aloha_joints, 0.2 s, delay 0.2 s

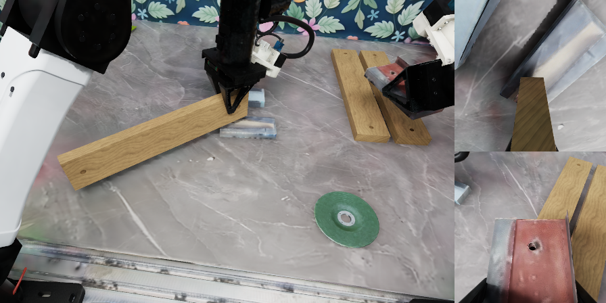R joints 1 66 36 -10 -15 -14, 333 -257 129, 72 28 -64, 38 -93 2, 62. L joints -38 135 124 -83 0 15, 347 36 67, -7 8 -99, -81 -59 1, 19. Camera -104 28 419, 69 1 -73, 4 -100 2
[-0.665, 2.355, 2.159, -1.451, -0.007, 0.270, 0.20, 0.017, 1.152, 0.620, -0.170, -0.265, -0.251, 0.67]

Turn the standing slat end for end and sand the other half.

[-0.467, 2.318, 2.175, -1.484, 0.057, -0.313, 0.00, 0.017, 1.152, 0.620, -0.170, -0.265, -0.251, 0.23]
